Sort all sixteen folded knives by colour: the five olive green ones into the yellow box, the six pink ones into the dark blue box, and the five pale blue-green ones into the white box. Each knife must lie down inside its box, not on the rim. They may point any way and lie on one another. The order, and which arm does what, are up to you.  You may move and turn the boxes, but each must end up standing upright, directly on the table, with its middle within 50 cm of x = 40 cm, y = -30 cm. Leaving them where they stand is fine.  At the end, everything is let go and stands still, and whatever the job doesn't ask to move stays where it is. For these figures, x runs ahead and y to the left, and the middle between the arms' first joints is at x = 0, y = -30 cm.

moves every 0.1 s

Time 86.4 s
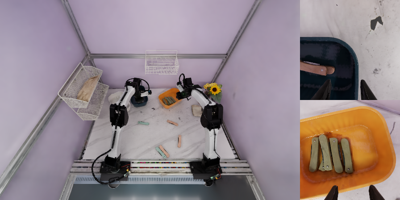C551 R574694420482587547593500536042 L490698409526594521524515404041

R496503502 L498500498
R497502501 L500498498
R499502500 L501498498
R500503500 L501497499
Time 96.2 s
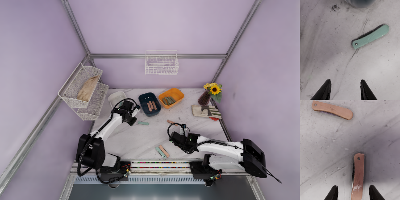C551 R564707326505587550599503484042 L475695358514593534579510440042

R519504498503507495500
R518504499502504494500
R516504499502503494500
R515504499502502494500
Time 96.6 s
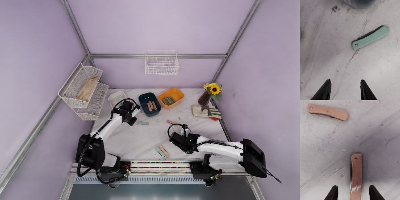C551 R566707326508586550598503480042 L475695358515593535579510440042

R513503499502501494500
R509501499501501496500
R504500500
hold
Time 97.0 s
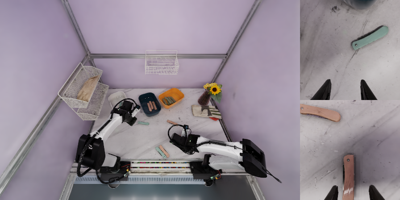C551 R569708326512585551598499479042 L475695358515593535579510440042

hold
hold
hold
R496513500
R493526500
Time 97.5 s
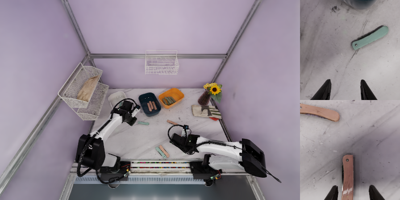C551 R569709326513585551598497479042 L475695358515593535579510440042

R492530500500501501500
R490526502501502503500
R488515505502502505500
R489511505502501505500
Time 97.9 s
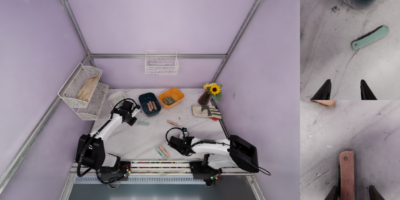C551 R569718325515585550597496478042 L475695358515593535579510440042

R492509503502500504500
R496511500501500503500
R497508500500500502460
R496506500500500502460
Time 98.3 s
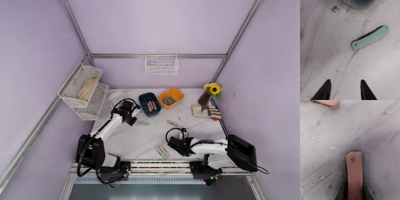C551 R568719326513584552598499478022 L475695358515593535579510440042

R498506498498500501480
R499506498498500501479
R500506497498500500479
R499492498
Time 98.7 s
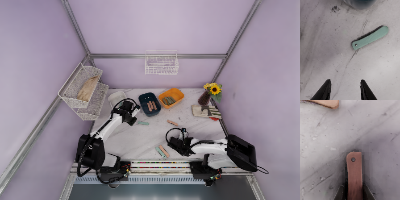C551 R568719327513584553597499478022 L475695358515593535579510440042

R498478499
R497464499
R494453501
R496463501
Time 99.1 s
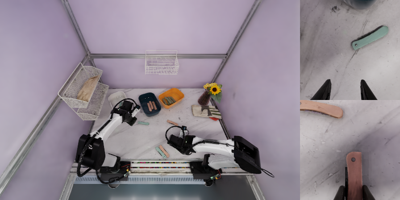C551 R566711327512584553598499478022 L475695358515593535579510440042

R500479499
R503492497
R501493498
R498493500
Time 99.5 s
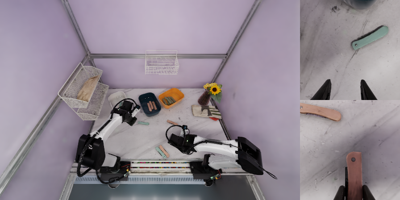C551 R568709326515585551597496478022 L475695358515593535579510440042

R496493501
R495493501500500503490
R495493502500500503490
R497495501
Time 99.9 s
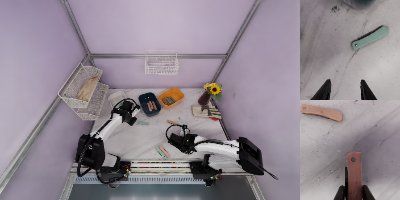C551 R567707326513585551598498478022 L475695358515593535579510440042

R499498501
hold
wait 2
R496496506501499500490
R492492511501498500490
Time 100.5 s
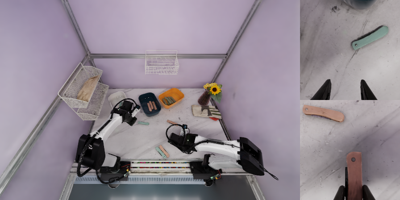C551 R566706327512585551598499478022 L475695358515593535579510440042

R478480531502493500490
R466470547502489500490
R456470561503485499490
R448474567503482499490
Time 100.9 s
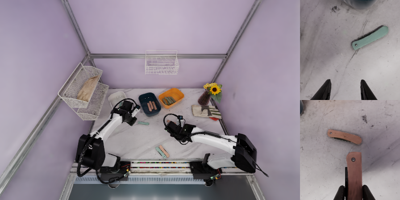C551 R557696342508584554599501484022 L475695358515593535579510440042

R446488568503480498490
R445497569503479498490
R445502569504478499490
R443502570505478501490
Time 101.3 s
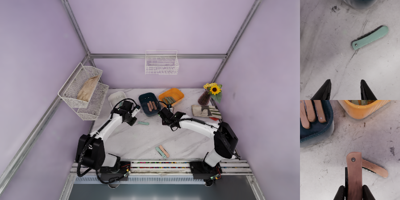C551 R542695363501583555600498500022 L475695358515593534579510440042

R441500572506479502490
R440500572506479502490
R440501572506480502490
R442502571505480501490
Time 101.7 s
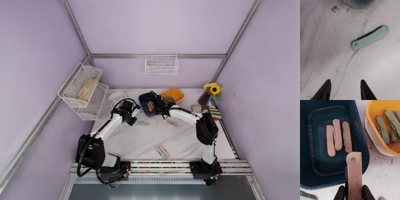C551 R525694387490581558598500518022 L475695358515593534579510440042

R445506568504480501490 L502496498501498500490
R448509564503481500490 L505493496501496499490
R463523544501484499490 L515494486500488499494
R475535526500488498490 L525496477498480498500
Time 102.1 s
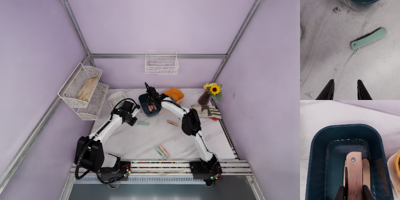C551 R510695408479577561595500532022 L478693356514592536582509444033

R489550507497492497490 L535501466495471498500
R492554503497494498490 L536505461492463498500
R493546503499496500490 L535508459492457498500
R494540503499498500490 L534508459492453499500
